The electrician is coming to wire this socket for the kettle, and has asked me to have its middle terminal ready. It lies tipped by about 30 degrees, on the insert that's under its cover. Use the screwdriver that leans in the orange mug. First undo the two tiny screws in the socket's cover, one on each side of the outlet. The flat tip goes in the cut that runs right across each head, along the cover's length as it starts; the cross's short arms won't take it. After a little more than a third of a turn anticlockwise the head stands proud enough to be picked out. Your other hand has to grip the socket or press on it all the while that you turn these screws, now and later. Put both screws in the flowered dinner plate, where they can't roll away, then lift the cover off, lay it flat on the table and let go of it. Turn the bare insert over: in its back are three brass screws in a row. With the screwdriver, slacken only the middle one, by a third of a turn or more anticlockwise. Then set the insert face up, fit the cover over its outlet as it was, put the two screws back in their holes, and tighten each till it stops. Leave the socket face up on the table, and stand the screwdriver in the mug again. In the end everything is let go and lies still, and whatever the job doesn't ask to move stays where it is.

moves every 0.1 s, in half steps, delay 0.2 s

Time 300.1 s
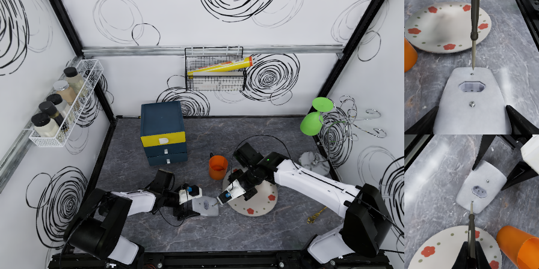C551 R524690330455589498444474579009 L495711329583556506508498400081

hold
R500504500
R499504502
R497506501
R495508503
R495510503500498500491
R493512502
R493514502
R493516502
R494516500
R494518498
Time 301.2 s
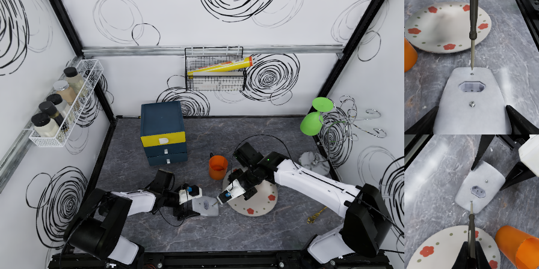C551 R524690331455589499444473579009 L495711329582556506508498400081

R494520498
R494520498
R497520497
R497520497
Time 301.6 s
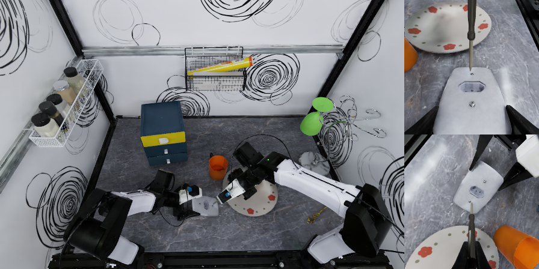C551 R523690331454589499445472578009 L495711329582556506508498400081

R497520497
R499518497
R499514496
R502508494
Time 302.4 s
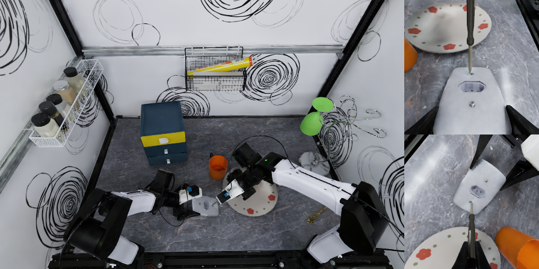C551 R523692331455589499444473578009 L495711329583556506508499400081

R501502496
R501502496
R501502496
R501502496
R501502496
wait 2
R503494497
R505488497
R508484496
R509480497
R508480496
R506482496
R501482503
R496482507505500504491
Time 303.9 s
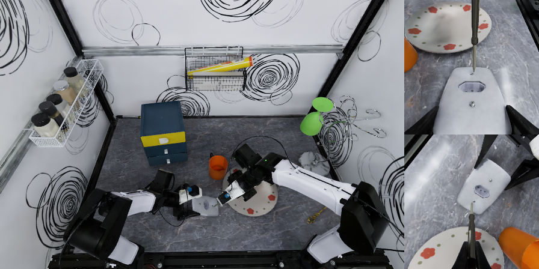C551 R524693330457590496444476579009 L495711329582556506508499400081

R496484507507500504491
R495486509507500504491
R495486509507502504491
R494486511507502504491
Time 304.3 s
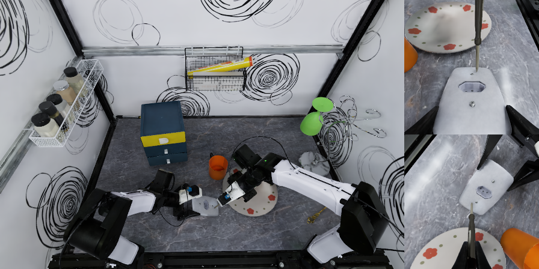C551 R524693329457590496443477579009 L495711329582556506508499400081

R494488511507502504491
R494488511505502504491
R494488511505502504491
R494488511505502504491
R494488511505502504491
R494488511505502504491
R494488511505502504491
R494488511505500504491
R494488511505500504491
R494488511505500504491
R494488511505500504491
R494488511505500504491
R495490509505500504491
R501492504
R501496503
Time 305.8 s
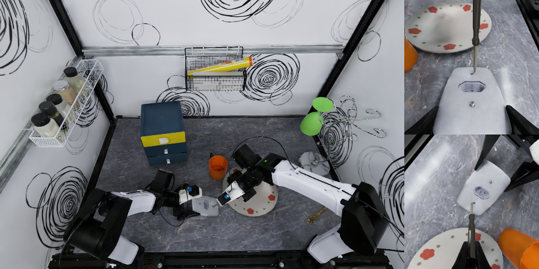C551 R523692330455590498443474578009 L495711329582556506509499400081

hold
hold
R505504497
R505504497
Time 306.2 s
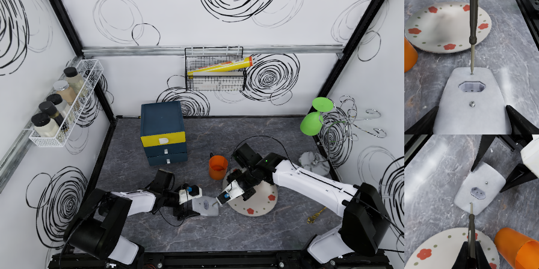C551 R523691331454589499443472578009 L495711329582556506509499400081

R504504495
R504504495
R504504495
R505504497
R503504497
R503502497
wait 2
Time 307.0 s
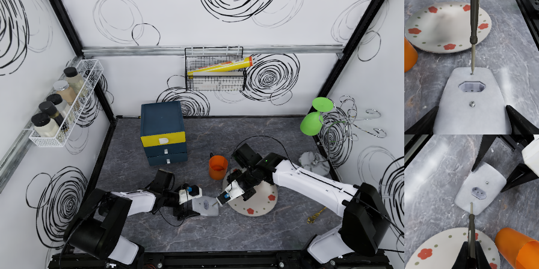C551 R523691330455589498443473578009 L495711329582556506509499400081

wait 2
R500502500
R499504502
R499506502
R497506501
R497506503
R497508503
R496510505
R496510505
R496510505
R497510503
R497510503
R499512504
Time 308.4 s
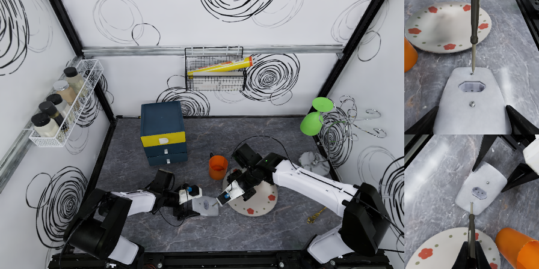C551 R523691330455589498443473578009 L495711329582556506509499400081

R499512502
R500510500
R501508498
R503506499
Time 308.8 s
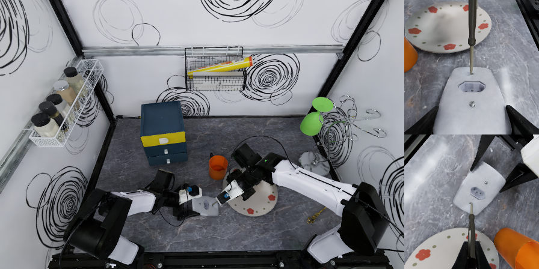C551 R522692331455589499443472578009 L495711329582556506509499400081

R503506499
R503506497
R503506497
R503506497
R503506497
R501504498
R501504498
R501502498
R503502499
R503504499
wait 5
R501504496505488497491
R503504497511476497491
R503504497496504499491
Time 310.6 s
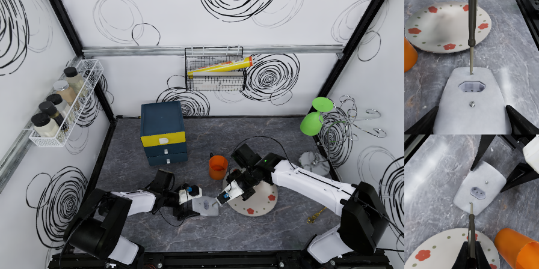C551 R522692331455589499443472577009 L495711329582556506509498400081

R505504497480534497491
R505506497491516497491
R504506495507486498491
R506504496503494499491
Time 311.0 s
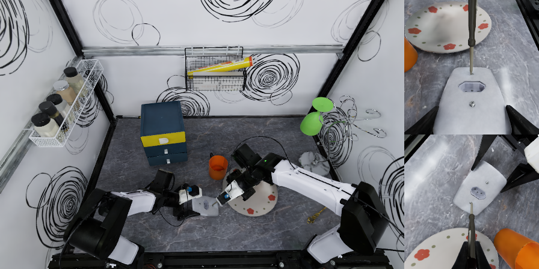C551 R522692331455589498444473578009 L495711329582556506509498400081

R505506497492512497491
R505504497492510497491
R506504496499504497491
R503502497
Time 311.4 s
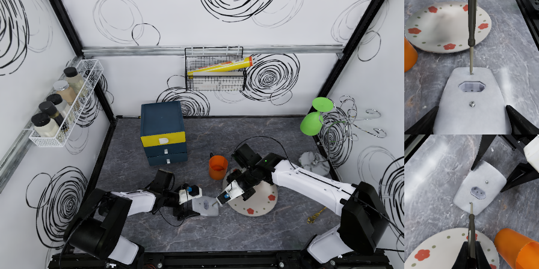C551 R523692331454589498443472578009 L495711329582556506509498400081

R501502498
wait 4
R501498498
R503496499
R503496499
R501494498
R500494500
R500492500
R500494500
R500494500
R500494500
R500492500
R500492500
R498492499
R498492499
R500492500
R500494500
R500494500
R500494500
R500494500
R500494500
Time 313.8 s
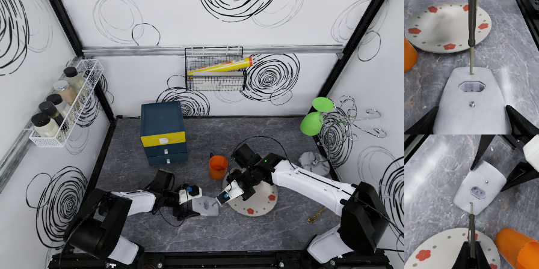C551 R522692331455589499444473578009 L495711329582556506509498400081

R502494501
R502494501
R499494502
R494490506502500507491
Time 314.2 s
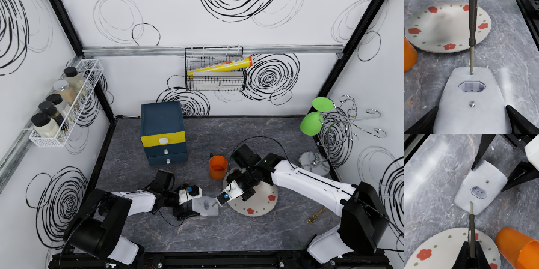C551 R524693330457590498443475579009 L495711329582556506509498400081

R489488509503500509492
R489488509503500509491
R490482505503498509491
R494478504502498507491
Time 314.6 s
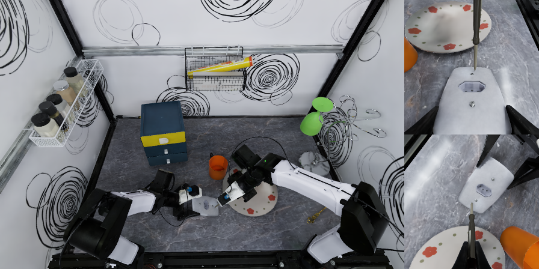C551 R524693330458591498443476579009 L495711329582556506509498400081

R499474502502498507491
R503468503502498507491
R511472504501496509491
R517472506501494511491
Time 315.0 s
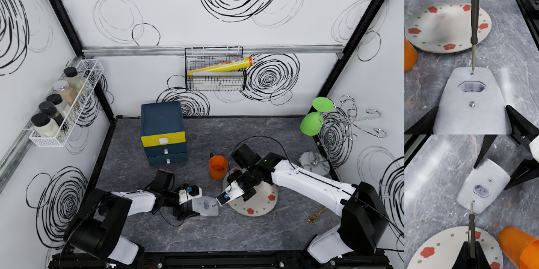C551 R524692331457590498444475579009 L495711329582556506509498400081

R514474503503494511491
R507478498503492509491
R500480494504492508491
R500484494503494505491
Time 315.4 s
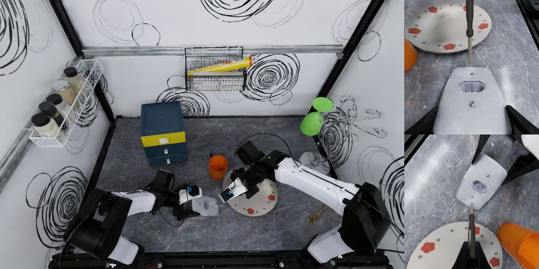C551 R526691332455589498445474579009 L495711329582556506509498400081

R500486494503494505491
R500486494501496504491
R499486496501496504491
R501492496
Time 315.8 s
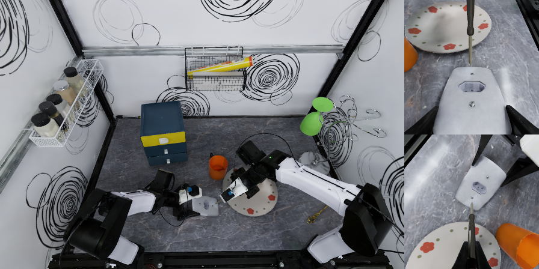C551 R526689332454589498444473578009 L495711329582556506509498400081

R500494500
hold
hold
hold
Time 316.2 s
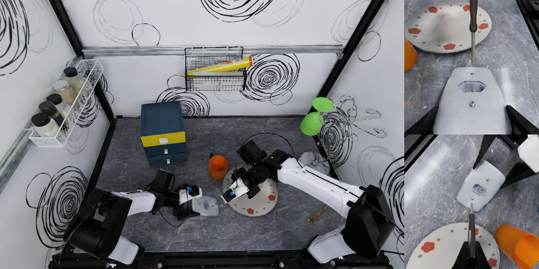C551 R526689331453588497443473577009 L495711329582556506509498400081

hold
hold
hold
hold
hold
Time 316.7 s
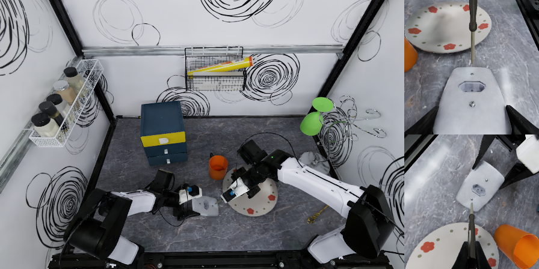C551 R526688331453588497443472577009 L495711329582556506509498400081

R499504497498504499491
R495506496498506499491
R495510496496508501491
R493512496496510501491
R492516497496510499491
R494520494496508499491
R494524492497504497491
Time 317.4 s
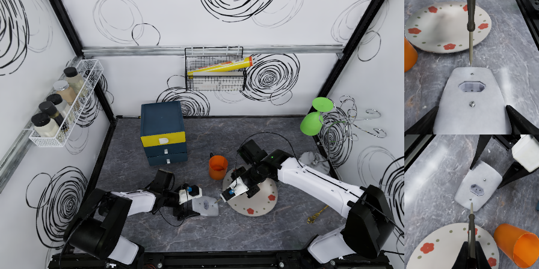C551 R525688332452588498446472579009 L495711329582556506509498400081

R496526492497504497491
R498524493
R500524494497502497491
R501524492495502496491
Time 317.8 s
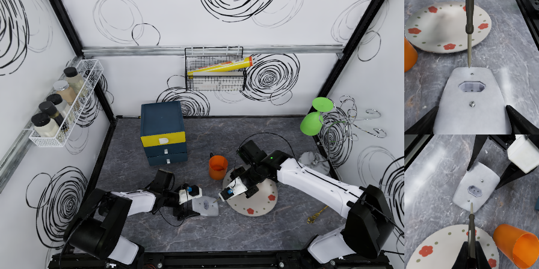C551 R524688332451587499447472580009 L495711329582556506509498400081

R501522492496502494491
R501522492496502494491
R501520492496502494491
R501518496
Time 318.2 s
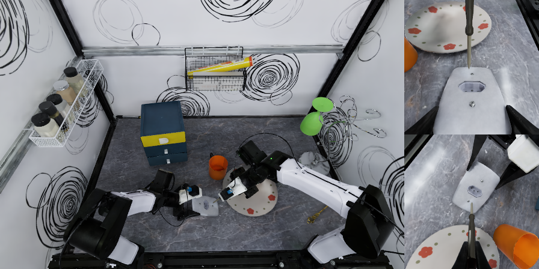C551 R524689331451587498447472580009 L495711329582556506509498400081

R502512501
R503508503
hold
hold
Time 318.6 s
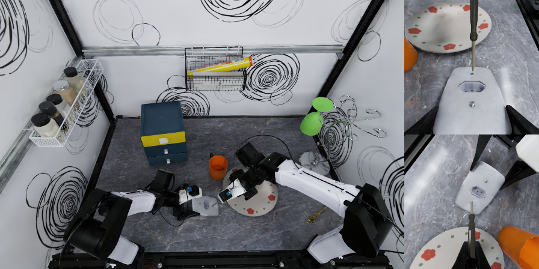C551 R524691331453588497448474581009 L495711329582556506509498400081

hold
hold
R499502497
R499504497
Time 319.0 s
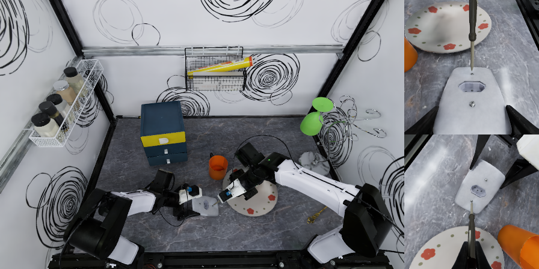C551 R524691331453588498448474581009 L495711329582556506509498400081

R497506497
R496506499
R496506499
R496504501
R496504501
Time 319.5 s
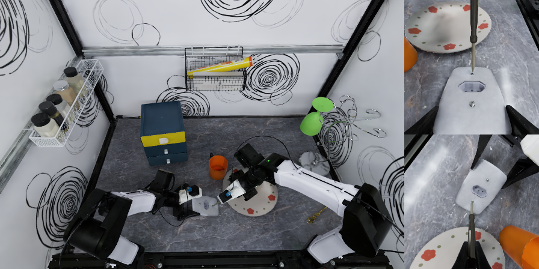C551 R524692331453588497447475581009 L495711329582556506509498400081

R496504501
R496502499
hold
hold
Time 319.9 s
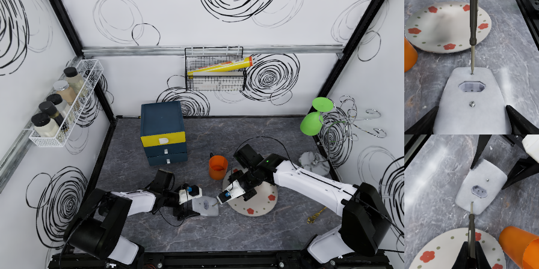C551 R524693331453588498447475581009 L495711329582556506509498400081

hold
R501504498503500505491
R504508495506502508491
R506508496509494511491
R505506497511486510491
R502506501516472508491
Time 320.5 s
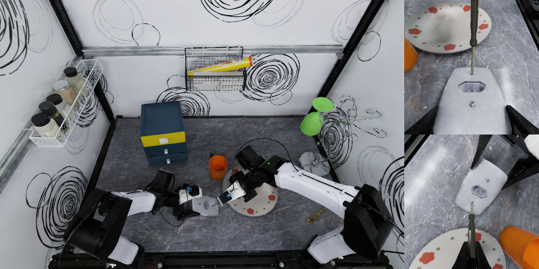C551 R524693330451587500449471581009 L495711329583556506508499400081

R500504500521458507491
R494500504515464499491
R487496506508472490491
R482492509501482485491
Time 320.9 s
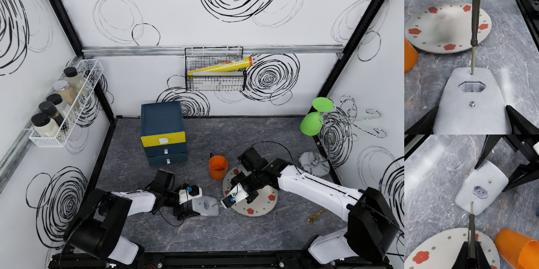C551 R525694330449586500440464571009 L495711329583556506509498400081

R480492508498486480491
R485496506492502487491
R491498503486518491491
R497502501482532498491
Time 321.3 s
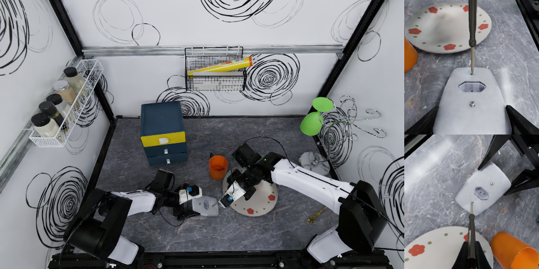C551 R523692331457590496433471569009 L495711329583556506509498400081

R500502500478542501491
R503504497487528506491
R508504496498514512491
R506504496501506511491
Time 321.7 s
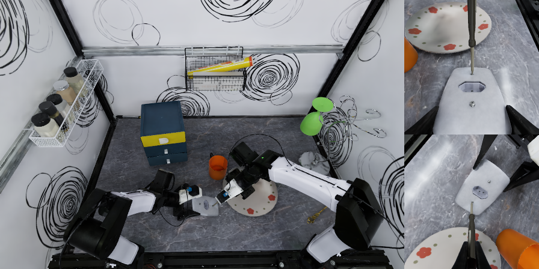C551 R523692331457590496443477578009 L495711329583556506509498400081

R501502498500502506491
hold
hold
hold
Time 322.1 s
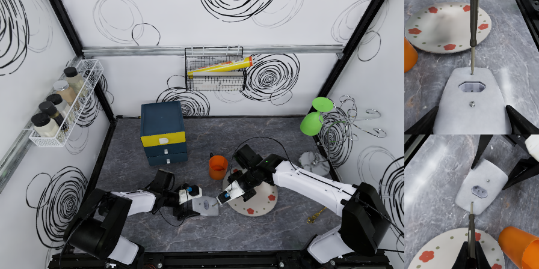C551 R523693331454589498446474580009 L495711329583556506509498400081

R500502500489520503491
R499504497478538503491
R499504496470554502491
R499504497466562501491
R499502497464566501491
R499502497464566501491
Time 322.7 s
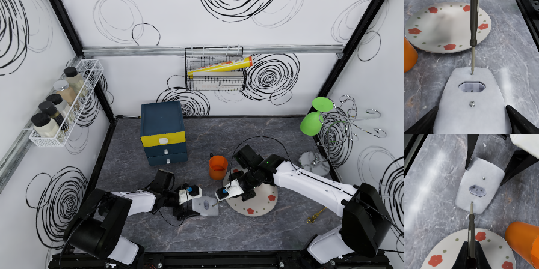C551 R524693331453588498465484592009 L495711329583556506509498400081

R497502495464568501491
R497502495462568500491
R497504495462568500491
R497502495463568498491
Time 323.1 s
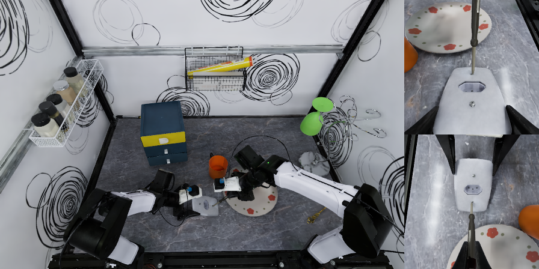C551 R524693331453588498497501600009 L495711329583556506509498400081

R497502495463568498491
R496502494463568498491
R496502494465568499491
R496502494465568499491
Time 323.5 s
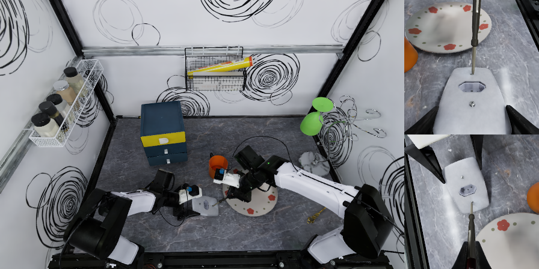C551 R524693331452588498526516595009 L495711329583556506509498400081

R496502494465568499491
R496502494463568498491
R496502494463568496491
R495500496463568496491
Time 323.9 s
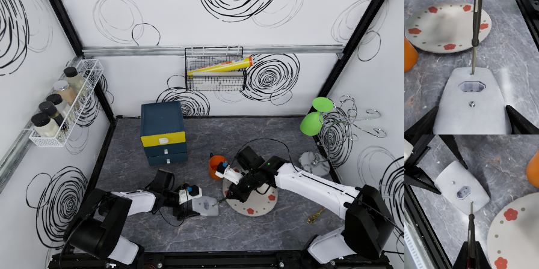C551 R524693330452588498558533575009 L495711329582556506509498400081

R495500496463568496491
R495500496463568496491
R497500497473548497491
R497500497484528497491
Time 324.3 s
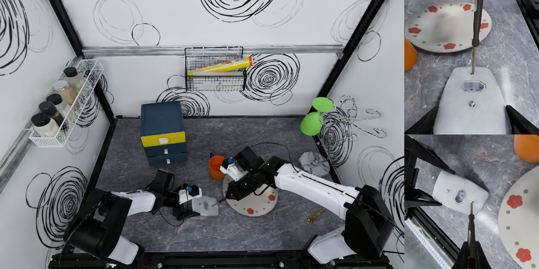C551 R523693330452588498576542549009 L495711329582556506509498400081

R497500497492514497491
R497500497497506497491
R497500497
R497500497
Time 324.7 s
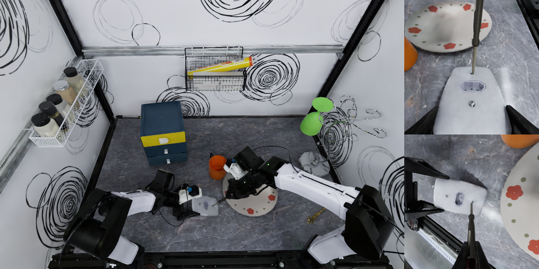C551 R523693330452588498583546532009 L495711329582557506509498400081

hold
hold
hold
hold
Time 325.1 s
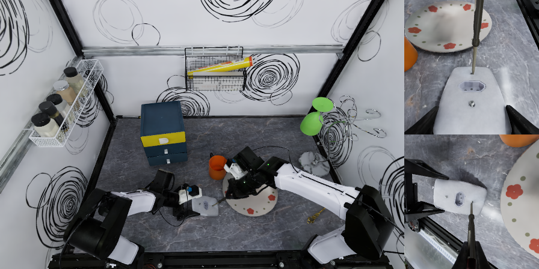C551 R523693330452588499583546530009 L495711329582557506509498400081

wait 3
R498502499489520496491
R497502501476544496491
R497502501467562497491
R496502501461572496491
R496502501460578495491
R496502501458580494491
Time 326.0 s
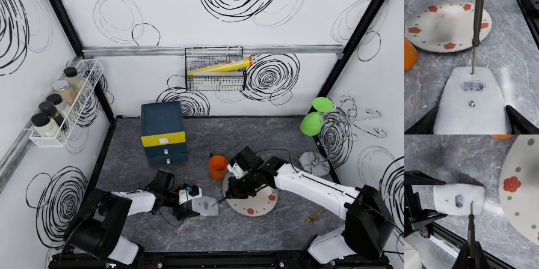C551 R523693330452588499587548508009 L495711329582557506509498400081

R496502501457580496491
R496502501455582495491
R496502501455582495491
R495502503455582495491
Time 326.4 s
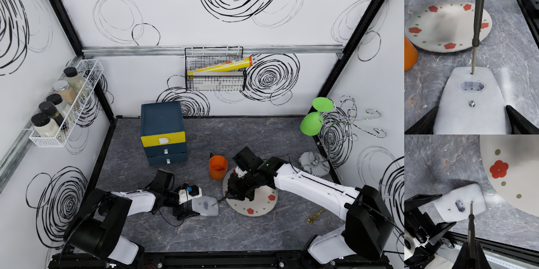C551 R523693330452588500581544461009 L495711329582556506509498400081

R496502501453582495491
R495502503453582495491
R496502501466560495491
R498504499479538495491
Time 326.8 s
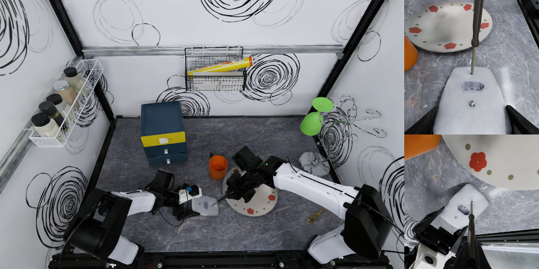C551 R523693331453588500559531425009 L495711329582556507509498400081

R498504499501496496491
R500502500520460498491
R501502498534434499491
R501502498545416498491
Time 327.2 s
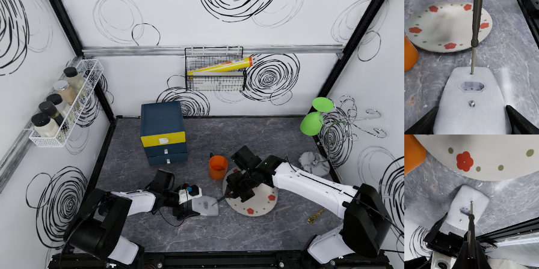C551 R523693331453588500552527419009 L495711329582556507509498400081

R501502498536434499492
R501502498523454499491
R501502498515472499492
R501502498509482499492
